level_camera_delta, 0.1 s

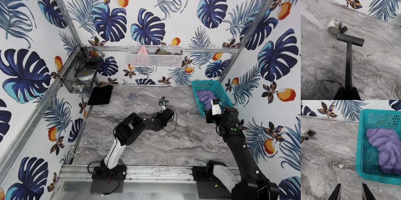R 379 676 450, -11 50 86, 99 -1 13, 28. L 126 823 552, 21 48 85, 94 -34 -4, 9. Camera 881, 1 78 63, 100 -1 0

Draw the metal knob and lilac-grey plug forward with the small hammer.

R500500500500500500501 L514513494504520523491
